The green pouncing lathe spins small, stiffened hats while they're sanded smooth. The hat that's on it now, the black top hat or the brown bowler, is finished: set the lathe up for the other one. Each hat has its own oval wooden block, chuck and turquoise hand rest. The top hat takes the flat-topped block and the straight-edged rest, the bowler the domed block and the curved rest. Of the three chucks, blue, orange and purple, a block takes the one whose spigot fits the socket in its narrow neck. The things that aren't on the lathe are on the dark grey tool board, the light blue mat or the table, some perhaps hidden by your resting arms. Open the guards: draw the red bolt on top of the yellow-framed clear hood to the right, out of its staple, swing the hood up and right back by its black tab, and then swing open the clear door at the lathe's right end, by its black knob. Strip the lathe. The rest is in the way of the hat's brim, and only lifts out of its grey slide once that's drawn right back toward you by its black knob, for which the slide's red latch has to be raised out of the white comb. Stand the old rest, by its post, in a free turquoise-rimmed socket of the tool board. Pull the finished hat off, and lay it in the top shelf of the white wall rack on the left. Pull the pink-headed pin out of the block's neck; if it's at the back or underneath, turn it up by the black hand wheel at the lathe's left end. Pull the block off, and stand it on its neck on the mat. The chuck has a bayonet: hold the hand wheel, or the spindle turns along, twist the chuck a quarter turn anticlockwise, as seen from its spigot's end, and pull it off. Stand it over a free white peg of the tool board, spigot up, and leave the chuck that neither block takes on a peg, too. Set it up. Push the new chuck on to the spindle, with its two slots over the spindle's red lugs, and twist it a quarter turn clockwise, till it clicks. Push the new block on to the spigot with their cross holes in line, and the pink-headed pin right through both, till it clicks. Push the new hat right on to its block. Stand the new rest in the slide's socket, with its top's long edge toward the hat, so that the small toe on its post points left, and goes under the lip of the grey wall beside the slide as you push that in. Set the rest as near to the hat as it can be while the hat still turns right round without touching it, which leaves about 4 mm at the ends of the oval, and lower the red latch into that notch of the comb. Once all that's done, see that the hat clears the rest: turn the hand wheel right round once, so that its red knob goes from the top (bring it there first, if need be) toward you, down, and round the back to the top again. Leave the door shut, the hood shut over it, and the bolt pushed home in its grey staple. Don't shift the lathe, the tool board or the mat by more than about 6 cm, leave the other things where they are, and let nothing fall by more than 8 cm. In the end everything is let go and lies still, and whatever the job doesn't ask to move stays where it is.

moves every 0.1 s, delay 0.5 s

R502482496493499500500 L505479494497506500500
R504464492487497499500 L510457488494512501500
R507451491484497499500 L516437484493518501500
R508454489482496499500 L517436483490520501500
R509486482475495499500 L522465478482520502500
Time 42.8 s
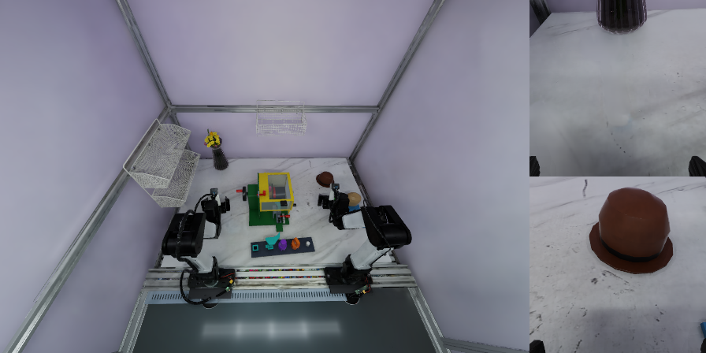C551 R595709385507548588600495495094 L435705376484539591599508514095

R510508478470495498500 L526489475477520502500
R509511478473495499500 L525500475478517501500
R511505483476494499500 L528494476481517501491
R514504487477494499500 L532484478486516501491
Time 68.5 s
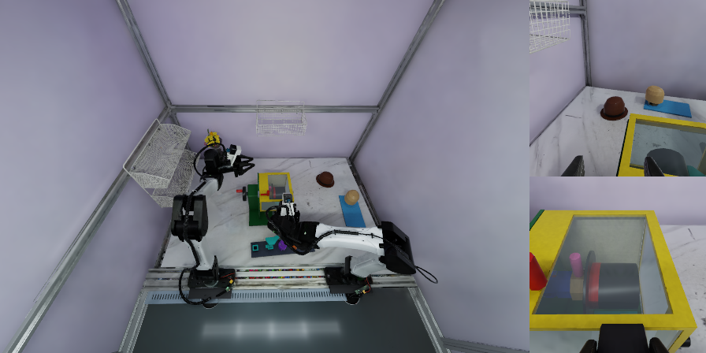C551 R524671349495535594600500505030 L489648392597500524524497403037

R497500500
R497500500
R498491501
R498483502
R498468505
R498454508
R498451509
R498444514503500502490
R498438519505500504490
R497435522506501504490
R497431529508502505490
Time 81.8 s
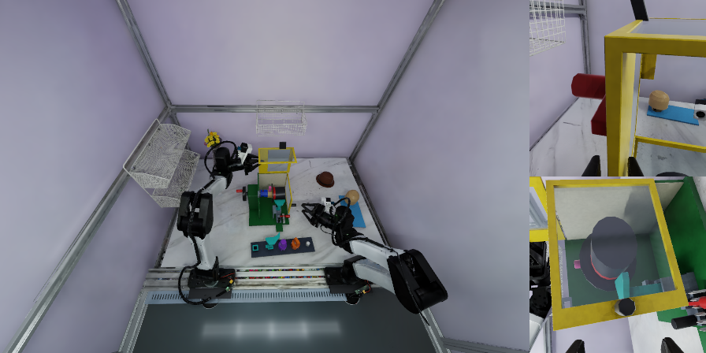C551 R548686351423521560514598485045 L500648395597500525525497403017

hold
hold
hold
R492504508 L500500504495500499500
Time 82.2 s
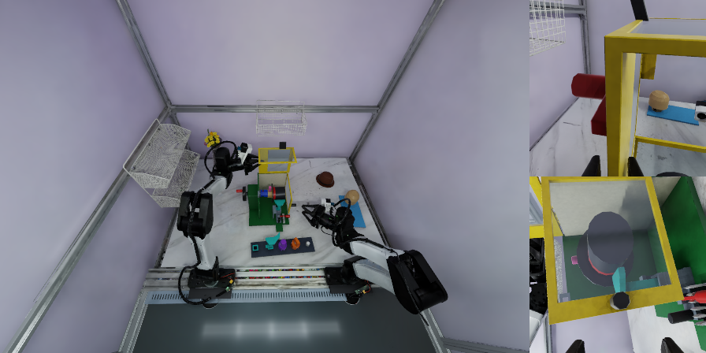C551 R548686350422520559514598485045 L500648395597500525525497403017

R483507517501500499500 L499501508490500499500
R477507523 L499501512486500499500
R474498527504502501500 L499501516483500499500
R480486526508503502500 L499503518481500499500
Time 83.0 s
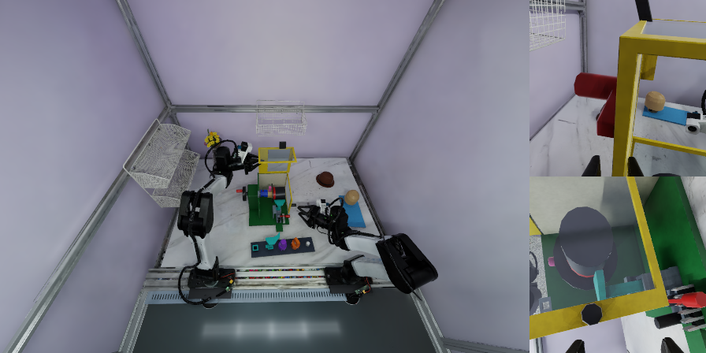C551 R542693353421525556518597481045 L501648397597501523523489403017

R497493507 L498509516479499499500
R497494506 L497510515479499499500
R497495506 L496510515479499500500
R497496505500502501464 L496508512484499500511
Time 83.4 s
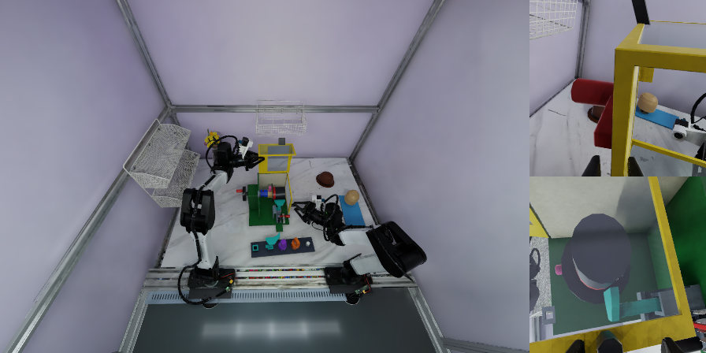C551 R539691357421522558517598486045 L501649401597504522523473406017

R498499503500501501464 L495505507490499500511
R499500501500501500483 L495504504494499500506
R500500501500501500493 L495502504496499500500
R500500501500501500493 L495501504497499500500
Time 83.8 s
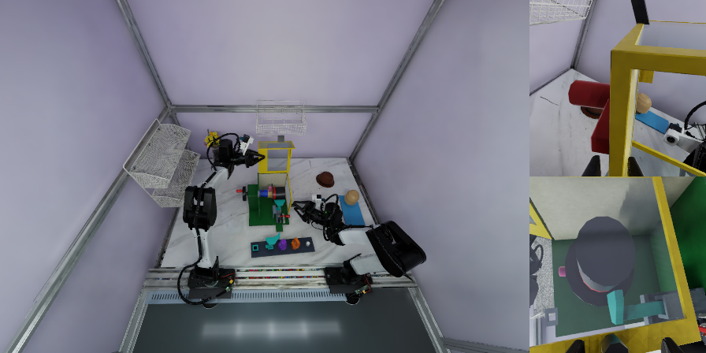C551 R539690358422520559516598487045 L502651405597507522523458412017

R500500501500501500493 L495501504
L487499502498499500514
L479498500499500500514
L471497494498500499507
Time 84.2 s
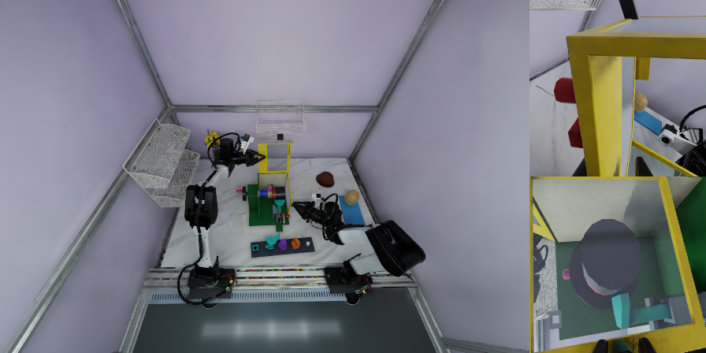C551 R538689358422520559515598487017 L502652405597509521523452416026

L468495489498500499500
R508500502499499500490 L470496481493498497500
R517500503499498499490 L473497472488497495500
R529500508499496499490 L480493469486496494500
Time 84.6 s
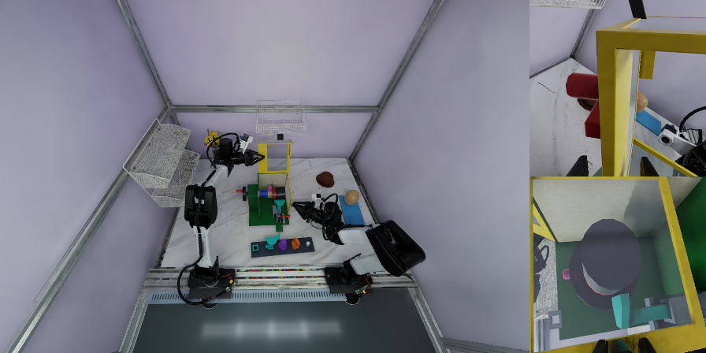C551 R538689358422520559515598487017 L499653406597510523525448418039

R539500513498495498490 L484487472487496493500
R535500512498497498490 L490484478492497494500
R535500517499497497490 L491486480492497495500
R536500522500496496490 L490489481491496495500
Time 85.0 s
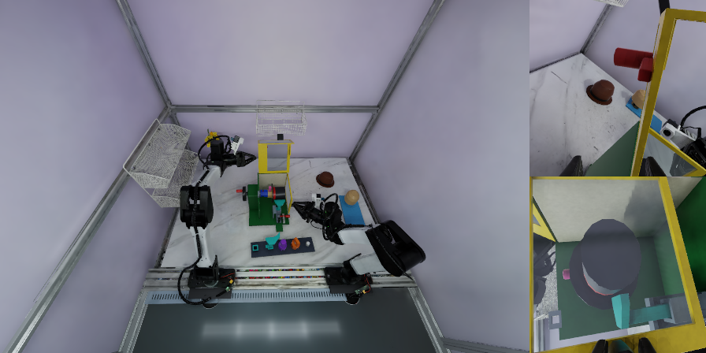C551 R539689358421520558516598487017 L487657405596512527528439426039

R536499523500496496490 L490490481492497495500
R537499529501498496490 L488490481490495495500
R538499535501498495490 L487491480489494495500
R533499532503500495490 L490490482492495496500
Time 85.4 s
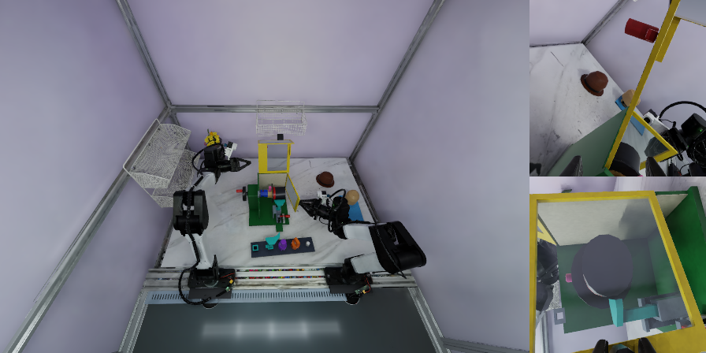C551 R548689361417522552516598486016 L482658399595511531528426439039

R531498538504501493490 L489492482490494496500
R528498541505500492504 L487495481488493495500
R524498536505501492500 L490496484490494496500
R520498539506500492500 L489497484489494496500
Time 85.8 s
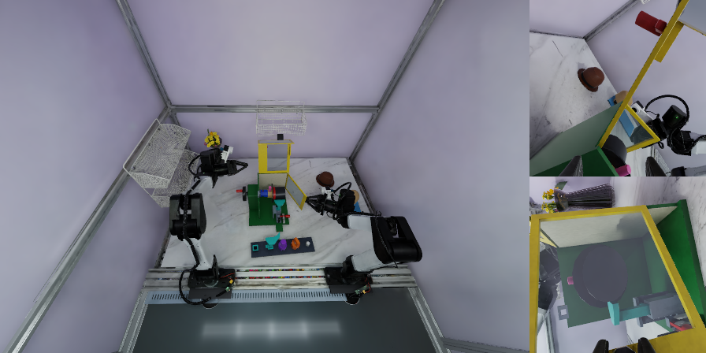C551 R557689367412522542517597483016 L478660395593511534527416453039

R515498536503497494500 L489498484488493496500
R512498529502496496500 L491498484490495497500
R508498529500495497500 L491500483488494496500
R505499528497494498500 L491502482486493496500
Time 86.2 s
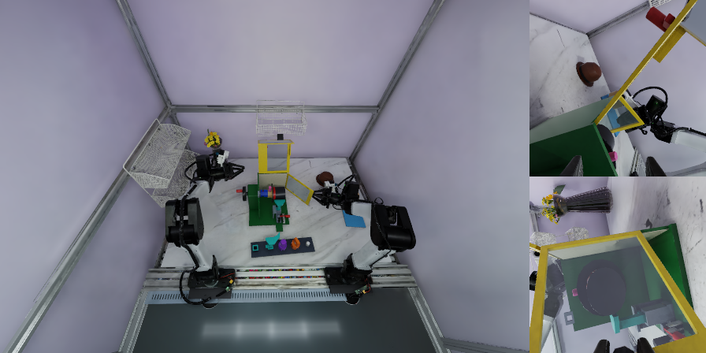C551 R566690378412525541520597484015 L474661390592512538526409468039

R503498524496495500500 L493503483488494497500
R501499525495494500500 L492504483487494496500
R498499526493494501500 L491506483485493496500
R498499521493495502500 L493506484488495497500
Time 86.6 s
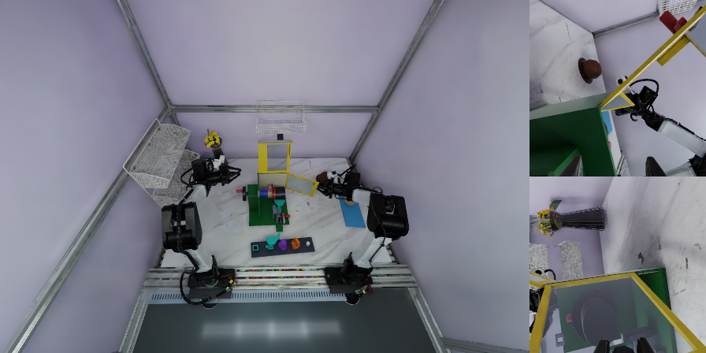C551 R570690390413529540527596489015 L471662387590514542523405481039

R497499518492497502490 L493507484486494496500
R496498518493498500490 L493508482485493496500
R497498516493499500490 L492512479482492495500
R498498511493501499490 L492513479481492495500
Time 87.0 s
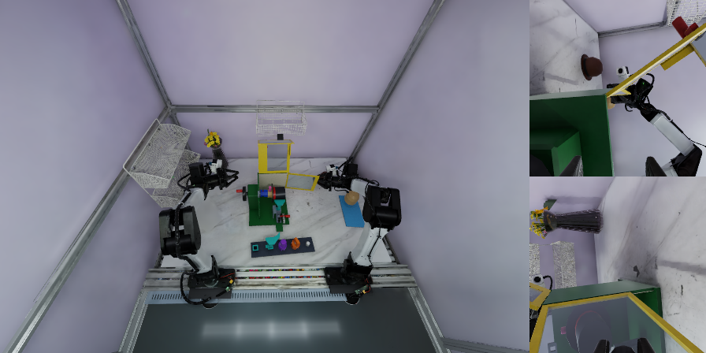C551 R570690401412531535531595494016 L468665383588516545520402497039

R499498505494503498490 L492515479480492495500
R500498505494503498490 L493517479479491494500
R500498504494504498529 L494517479480492494500
R500498504494504498529 L495515480482492495500
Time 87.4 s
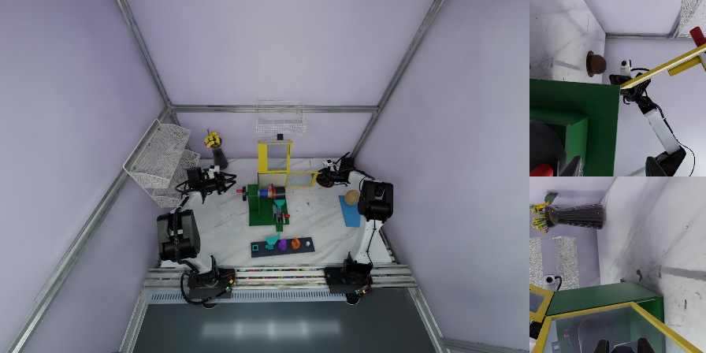C551 R569690407409529529529596495016 L465668379586520548515402514039

R499498502495502499520 L496512483485494496500
R500498498497500501500 L498507487490496498500
R500498496 L499506488492497498500
R500500495 L499505488493497498500
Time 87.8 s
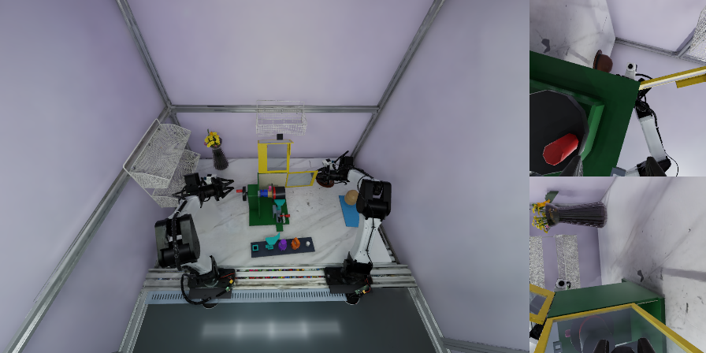C551 R569690408409531529530595493023 L463674374583525550507407535039

R500500495 L498506487492496498500
R499500496 L498506488492496498500
R499499497 L499506488492497498500
R499499497 L499505488493497498500
